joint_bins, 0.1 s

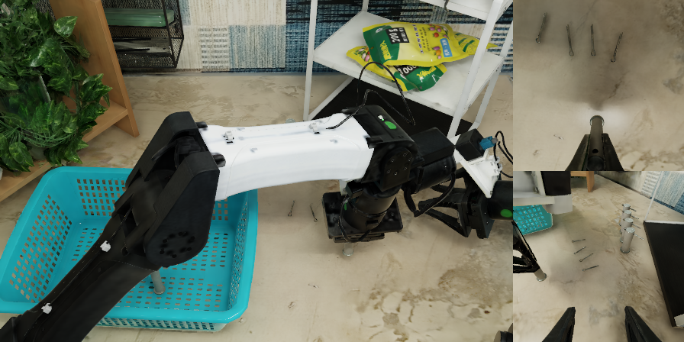R joints -22 85 36 -21 -64 -69, 291 -255 100, 45 79 -42, 86 -50 -1, 49. L joints -67 138 126 -73 -17 -72, 238 -126 72, 27 3 -96, 11 -99 0, 13. Camera -244 0 713, 69 2 -72, 2 -100 -2

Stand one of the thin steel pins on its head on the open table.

128 128 128 128 128 128 135 128 129 127 129 129 128 0
